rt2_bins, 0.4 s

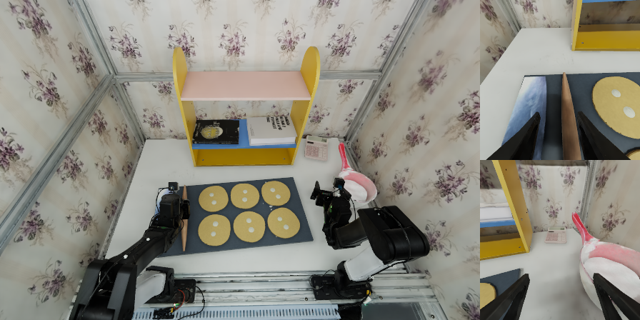R 350 -325 117, 96 -24 -14, -24 -97 0, 90. L 308 296 81, 82 11 -56, 9 -99 -6, 52. Camera -149 57 874, 65 -2 -76, -2 -100 1

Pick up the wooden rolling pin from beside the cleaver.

0 128 128 128 128 128 128 0 77 102 145 112 165 129 107
